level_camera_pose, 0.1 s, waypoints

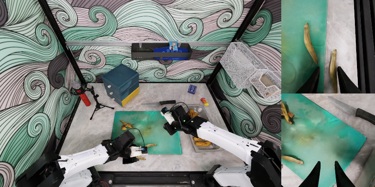R 165 705 336, -30 87 40, 81 1 58, 36. L -22 774 183, 54 84 5, 4 3 -100, 42. Camera 799, 0 76 65, 100 0 0
R541676334470587540581501558036 L494694296554584505504503400042

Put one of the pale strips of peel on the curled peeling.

R551674332473586543586501552036 L492696294549587501504499400042
